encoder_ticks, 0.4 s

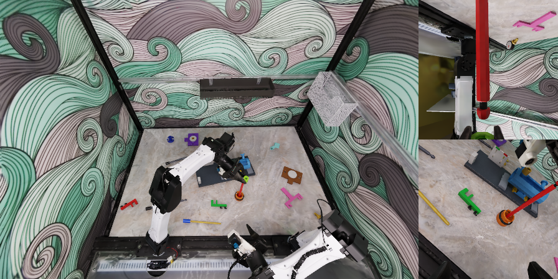R joints 119 90 62 -80 59 80, 22 -48 170, 83 27 -48, 51 -72 48, 69. L joints -41 116 103 -65 59 -105, 225 -82 214, -47 -73 -50, 84 -55 1, 21. Camera -114 61 905, 64 1 -77, -1 -100 -2
3404,3074,2750,1134,2718,2954,69,1586,3363,3225,1313,2717,854,21

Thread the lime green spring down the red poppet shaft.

3404,3074,2750,1134,2718,2954,70,1596,3370,3218,1314,2714,863,16
